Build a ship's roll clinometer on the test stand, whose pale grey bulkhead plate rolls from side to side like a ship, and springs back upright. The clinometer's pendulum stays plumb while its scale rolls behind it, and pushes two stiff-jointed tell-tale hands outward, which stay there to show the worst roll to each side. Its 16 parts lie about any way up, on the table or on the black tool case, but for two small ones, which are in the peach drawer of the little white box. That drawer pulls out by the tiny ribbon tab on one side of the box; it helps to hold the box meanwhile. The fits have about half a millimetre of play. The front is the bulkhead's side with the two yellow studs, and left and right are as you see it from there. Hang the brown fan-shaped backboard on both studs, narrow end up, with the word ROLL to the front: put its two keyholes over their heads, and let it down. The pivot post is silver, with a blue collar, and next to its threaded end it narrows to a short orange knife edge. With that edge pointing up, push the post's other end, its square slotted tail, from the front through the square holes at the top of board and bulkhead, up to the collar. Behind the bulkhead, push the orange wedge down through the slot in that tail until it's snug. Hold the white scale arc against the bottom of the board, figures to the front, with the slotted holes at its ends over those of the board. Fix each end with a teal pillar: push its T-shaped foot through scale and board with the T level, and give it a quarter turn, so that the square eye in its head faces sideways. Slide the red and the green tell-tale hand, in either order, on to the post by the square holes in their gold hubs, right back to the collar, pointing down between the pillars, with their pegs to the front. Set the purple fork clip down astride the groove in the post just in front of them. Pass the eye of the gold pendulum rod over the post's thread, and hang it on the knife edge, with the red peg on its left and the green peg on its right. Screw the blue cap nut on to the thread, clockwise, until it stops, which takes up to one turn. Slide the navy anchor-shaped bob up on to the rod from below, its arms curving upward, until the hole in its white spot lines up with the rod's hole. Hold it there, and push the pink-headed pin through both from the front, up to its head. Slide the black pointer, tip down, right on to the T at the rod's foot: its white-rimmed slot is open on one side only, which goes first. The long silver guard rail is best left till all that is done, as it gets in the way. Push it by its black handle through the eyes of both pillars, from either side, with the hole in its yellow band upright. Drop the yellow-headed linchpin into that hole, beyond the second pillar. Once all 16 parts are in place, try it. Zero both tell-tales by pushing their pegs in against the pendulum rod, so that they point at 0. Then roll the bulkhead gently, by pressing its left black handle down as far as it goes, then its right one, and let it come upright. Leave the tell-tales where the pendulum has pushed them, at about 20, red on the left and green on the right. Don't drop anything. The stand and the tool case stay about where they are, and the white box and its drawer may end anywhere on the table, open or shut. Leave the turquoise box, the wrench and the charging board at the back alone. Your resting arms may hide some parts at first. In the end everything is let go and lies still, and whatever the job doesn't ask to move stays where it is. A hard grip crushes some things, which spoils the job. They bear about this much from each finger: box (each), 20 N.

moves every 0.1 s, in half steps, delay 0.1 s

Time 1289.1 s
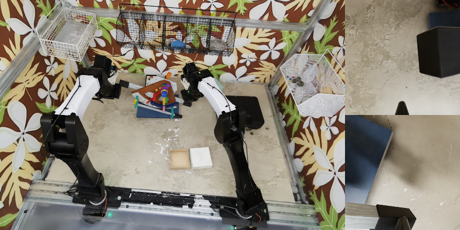C556 R527701412492596527593497537000 L435678398505591540599500488000

R498504498
R498504498
R494506498
R492508497
R490512497
R486516497
R486520497
R484524497
R482528497
R482530497
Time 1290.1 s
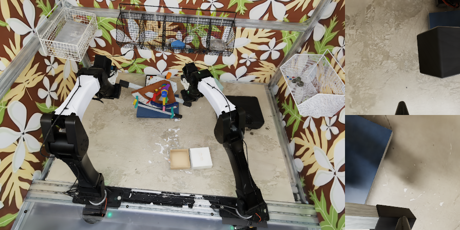C556 R527702412493596528593496537000 L435678398505591540599500488000

R482528497
R482526497
R484524497
R484524497
